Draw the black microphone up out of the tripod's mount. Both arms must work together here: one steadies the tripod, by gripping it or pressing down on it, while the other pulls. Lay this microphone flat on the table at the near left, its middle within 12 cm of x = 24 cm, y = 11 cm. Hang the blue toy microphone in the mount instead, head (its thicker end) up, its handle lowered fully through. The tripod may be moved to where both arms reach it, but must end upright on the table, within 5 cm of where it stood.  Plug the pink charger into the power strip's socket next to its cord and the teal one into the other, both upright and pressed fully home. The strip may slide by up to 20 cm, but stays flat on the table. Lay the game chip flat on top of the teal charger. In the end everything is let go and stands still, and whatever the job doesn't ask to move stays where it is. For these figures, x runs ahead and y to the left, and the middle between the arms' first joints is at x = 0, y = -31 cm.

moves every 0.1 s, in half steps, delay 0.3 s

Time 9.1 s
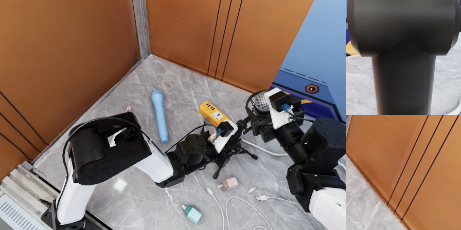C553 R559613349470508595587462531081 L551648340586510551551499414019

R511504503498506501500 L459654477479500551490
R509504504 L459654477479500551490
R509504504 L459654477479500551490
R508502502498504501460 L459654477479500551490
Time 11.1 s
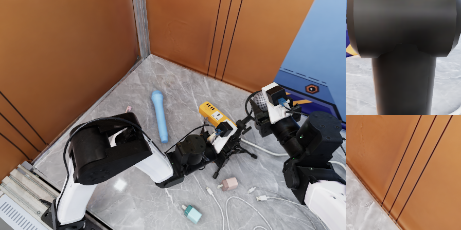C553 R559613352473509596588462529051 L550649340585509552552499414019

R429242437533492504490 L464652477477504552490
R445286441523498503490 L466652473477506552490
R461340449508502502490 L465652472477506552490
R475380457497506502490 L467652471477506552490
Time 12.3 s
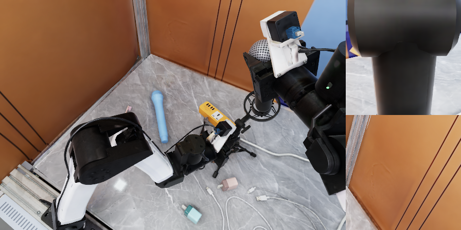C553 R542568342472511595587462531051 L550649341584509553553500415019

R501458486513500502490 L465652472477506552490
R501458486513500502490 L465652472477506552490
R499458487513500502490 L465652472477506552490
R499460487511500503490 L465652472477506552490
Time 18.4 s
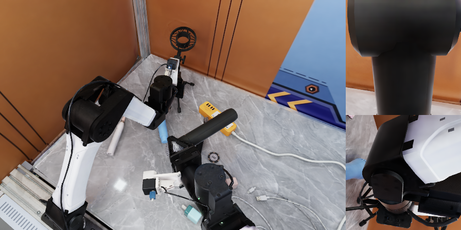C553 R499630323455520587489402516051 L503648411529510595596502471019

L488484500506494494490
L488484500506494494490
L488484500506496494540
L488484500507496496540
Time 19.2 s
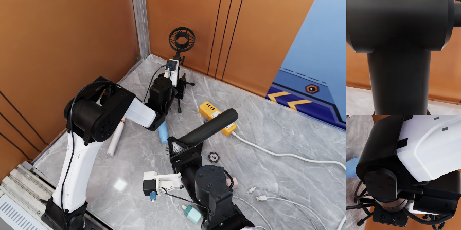C553 R500630323455519587488402515051 L503649411529509595596501471059

L492482502505496497500
L495486503
L498490501
L500492500
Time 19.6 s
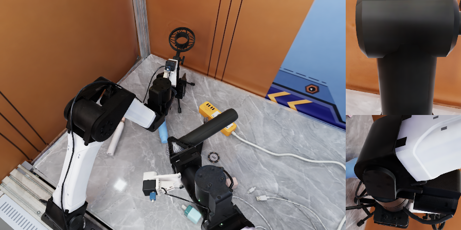C553 R500630323455519587488402515051 L502647411527507596596500473064

L502492499
L502494499
L502494499
L502494499
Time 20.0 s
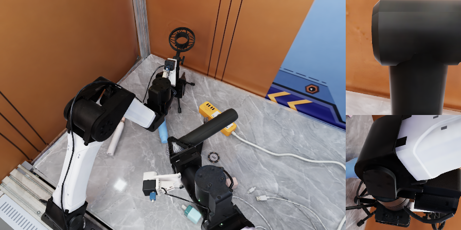C553 R500630323455519587488402515051 L502647411526506596596500474064

L503494501
L502494499
L502494499
L502494499
L502494499
L502494499
L502494499
L502494499
L502494499
L502496499
L502496499
L503500501
L503500501
L502502499
hold
L492504474
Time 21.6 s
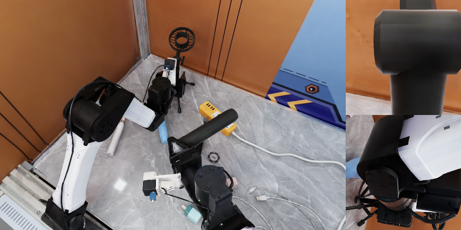C553 R500631323455519587488402515051 L502646411526506596596500474064

L483506450498498501500
L478512414490500506500
L482506393486504508500
L503482385477512516500
L517466389468518521500
L523452399465520523500
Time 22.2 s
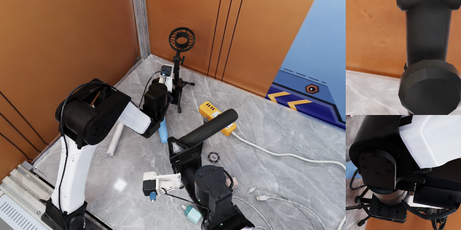C553 R500631323455519587488402515051 L498649402526512596596503474064

L523458404461522525500
L521484405454522529500
L522498406451524531500
L527492406451526531500
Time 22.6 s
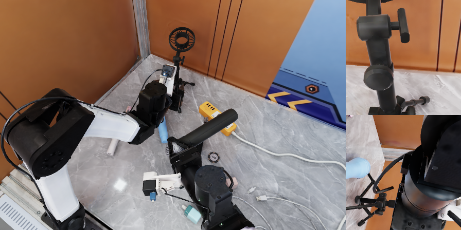C553 R500631323455519587488402515051 L500634385534520592593506465064

L525484403450526529500
L523484399451526531500
L520490394447528533500
L517502386445530536500
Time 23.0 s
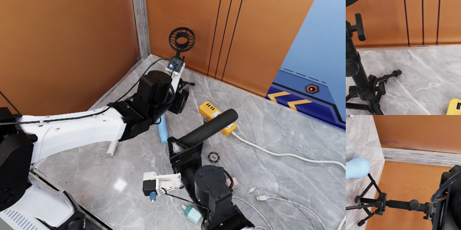C553 R500631323455519587488402515051 L504625371541539583587510452064

L516508380441530538500
L521518377441532541500
L527534376437532543500
L535562392442528543500
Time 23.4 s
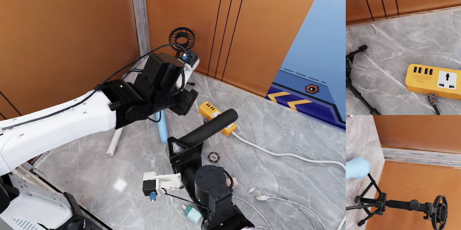C553 R500631323455519587488402515051 L510615357547558567578509438064

L535580404446526543500
L529574430459518533500
L527556454472512523500
L517536474482504513500
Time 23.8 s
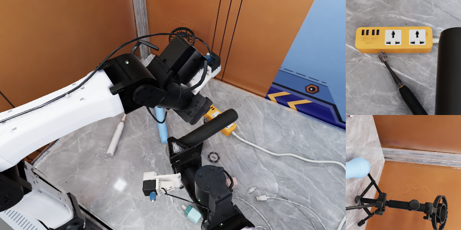C553 R500631323455519587488402515051 L517612341547577544564505423064

L511524487489500509500
L509520492490500506500
L509520495491498505500
L510520497491498505500
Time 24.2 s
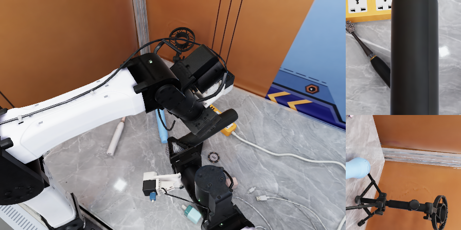C553 R500631323455519587488402515051 L520617334541586532558502419064

L510522497491498505500
L510520497493500504500
L505512497
L503502498
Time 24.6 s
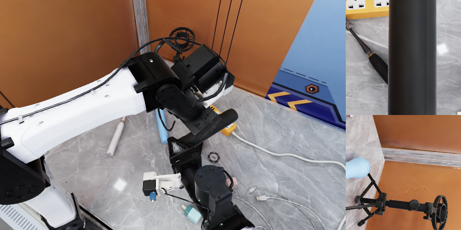C553 R500631323455519587488402515051 L520618333540586530558501419064

hold
hold
hold
hold
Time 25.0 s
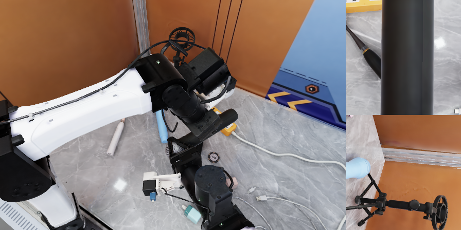C553 R500631323455519587488402515051 L521620333539588528558500419064

hold
L514514508503500498500
L528528516504500495500
L536548523504500495500
L537568525
L532576523
L530570524502500499500
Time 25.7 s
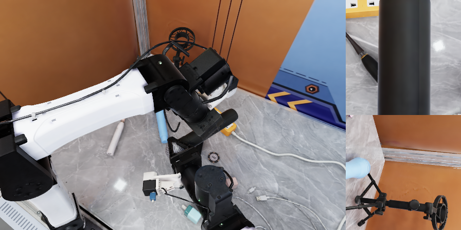C553 R500631323455519587488402515051 L523621334540587528558500419064

L521556520500500500500
L515546519501500502500
L507532512
L501522506
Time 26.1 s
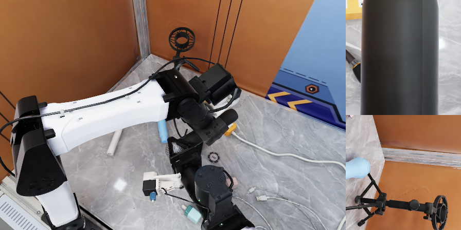C553 R500631323455519587488402515051 L528633336539588527558500419064

L499516505
L496514505
L494514506
L494514506
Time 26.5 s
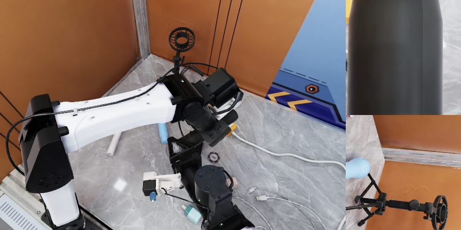C553 R500631323455519587488402516051 L529635337539588527558500419064

L496510505501500502460
L498504504502500499460
L499502503502500499460
L498500501500500500462
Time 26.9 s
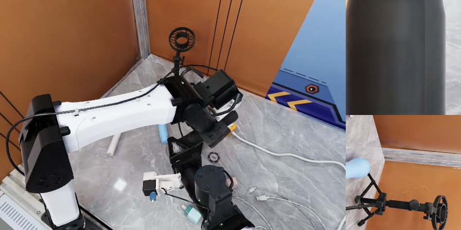C553 R500631323455519587488402516051 L529637337538588527558500419046

R500494500 L497498502500500500462
R500494500 L497496502500500500462
R500494500 L498496501
R500494500 L497498502
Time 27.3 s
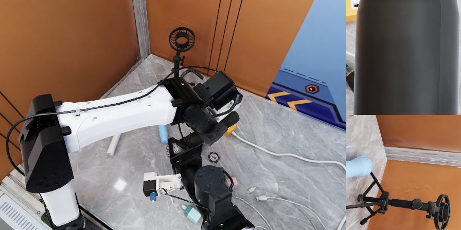C553 R500631323455520587488402516051 L529637337539588527558500418039

R501494502 L498498501
R500494500
R500494500 L498498501
R500496500
R500494500
R500496500
R500496500
R500496500
R500496500
R500496500
R500496500
R500496500
R500496500
R500496500
R500496500
R500496500
R500496500
R500496500
R500496500
R500496500
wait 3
R500496500500500500536
R500496500500500500536
R500498500500500500530
R500514500494500497500 L507496496
R502524499491500496500 L510496494
R502526499490500494500 L509494495
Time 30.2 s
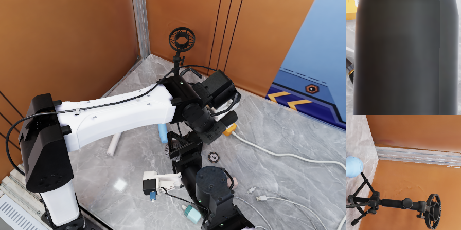C553 R500628323455516588489401512085 L528638338538589527558500418039

R502524499491500496500 L509494495
R510516481491500496500 L506494499
R520506463 L506494499
R535498433 L506494499
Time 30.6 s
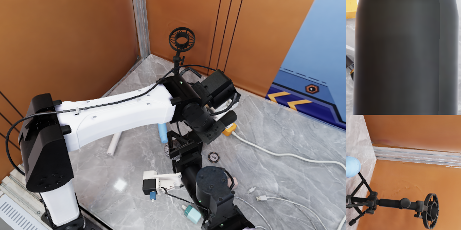C553 R500629323455516588489401513085 L528638338537589527558500419039

R544490417 L506494499
R544490417 L487498517502494496490
R539492424 L469500534502488496490
R527496443498498501500 L435506559502478496490
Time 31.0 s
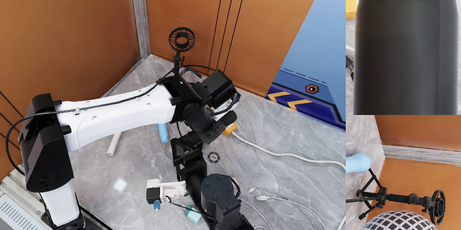C553 R503629316455519587487402515085 L528638338538589527558500418039

R518500455498496501500 L403510579502470499490
R506486499497494523500 L383514586500466500490
R501474534495492542500 L381516582500466500490
R510454585487492577500 L379520570502468499490
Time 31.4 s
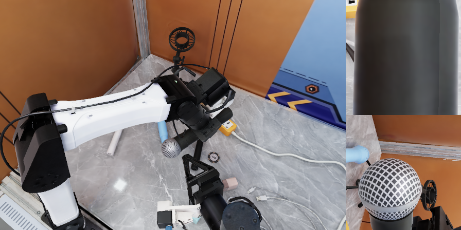C553 R510624304455517588489401513085 L521639344536588530564500423039

R517434622483492602500 L378522564502468499490
R533428638480486620500 L373524555500468500490
R545432633477480629500 L374522550502468499490
R558450617474470623500 L371524540502468499490
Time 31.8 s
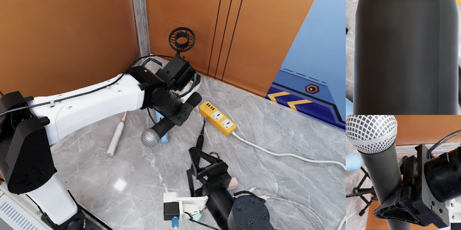C553 R512621311452511587509402517085 L503641355530588536577500436039

R565462604473464617500 L369528529500470500490
R583484591471458614500 L369528520500468500490
R600500585468454613500 L368530516500468500490
R606524571466454601500 L369532504500468500490
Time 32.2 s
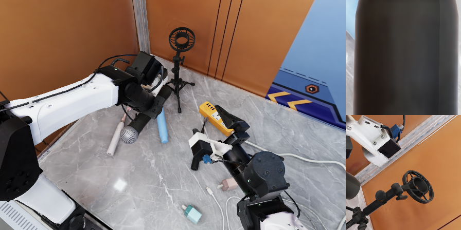C553 R525612338450488585565430528085 L479645363521588542589500455039

R604540556464456590500 L366534496500466500490
R577540537469464571500 L367536487500466500490
R557536527472472555500 L371536480502466499490
R526528513480480537500 L378538476503466498490
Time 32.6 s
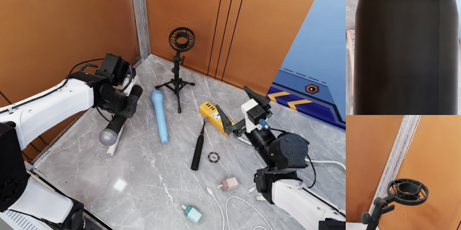C553 R544614353448472580585474546085 L457649365511589545597500475039

R506524506487486521500 L383538473504466500490
R498526504491490512500 L412552484506476499490
R499530505492494507500 L436568493507484500490
R500532507493496504500 L468582497504494500490
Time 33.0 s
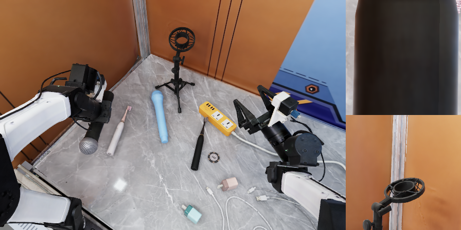C553 R552615355447467578583497555085 L436654361501588547600500497039

R502534508493498504500 L486588499
R502530508495498503500 L496578500499500498490
R503520505 L496564498497500499490
R501504502 L495548496497500499490
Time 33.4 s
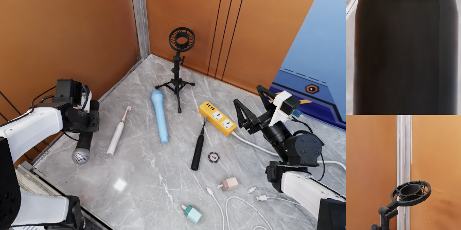C553 R551615355446467577582499557085 L428663358498588548600500504039

R502494499 L495544491495500499490
R502492499 L495538487493500500490
R502496499 L495532487493500500490
L495524487493500500490
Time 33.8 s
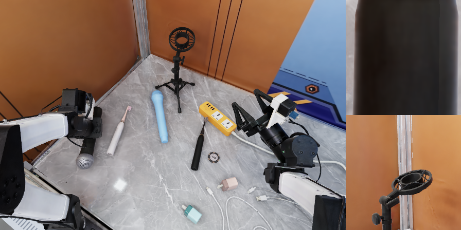C553 R551619356446468578582502558085 L429671358498588548600500504039

L494524485493500500490
L495524484493500500490
L495524484493500500490
L496522486493500500522
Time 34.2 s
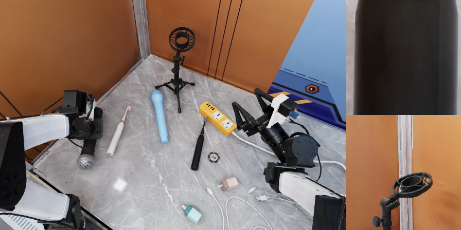C553 R551619356445468577582501558085 L429672359498588548600500504039

L497514490496500500522
L498506497498500501520
L500504496
L500504496
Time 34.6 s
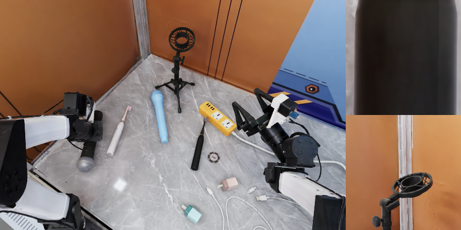C553 R551619356445468577582501558085 L428675357498589546600500504049

L500504496
L500504496
L500504496
L500502496
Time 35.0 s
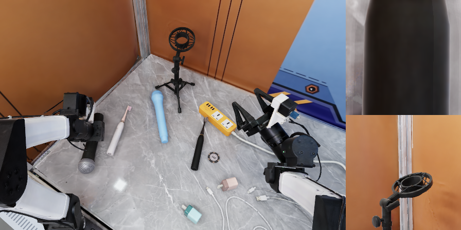C553 R551619356445468577582501558085 L428675357498589545600500504059

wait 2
L501482481490500499500
L502464467483500498500
L501420474487500498500
L500378496
L512376525
L526396541497498495500
L553430560487496489500
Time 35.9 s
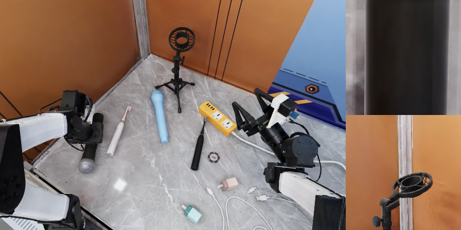C553 R551619356445468577582501558085 L428670353498592539600501504059

L573452574480494486500
L581468576480492486506
L579472570483488487505
L575478558486488487500
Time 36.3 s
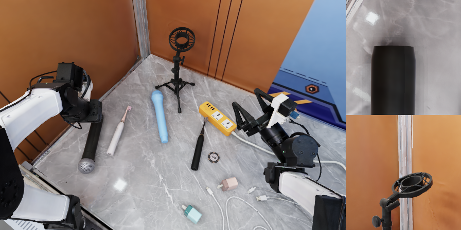C553 R551619356445468577582501558085 L432654364500591541600499503059

L572480553487488489500
L561486538488488491500
L552492526489490493500
L560498521485490495500
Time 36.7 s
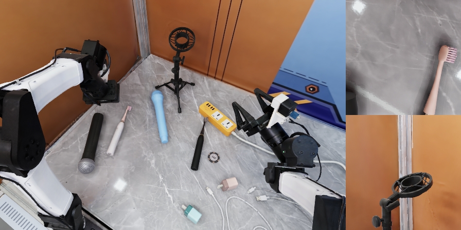C553 R551619356445468577582501558085 L444650377504594534600494505064

L575500526483490494500
L604510537480490493500
L623520537478488494500
L622526527478486494500
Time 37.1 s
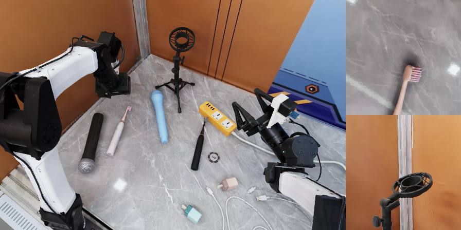C553 R551619356445468577582501558085 L453650384505596529599492509064

L610528515481486495500
L581520504485486497500
L560510507491486496500
L533502502494488497500
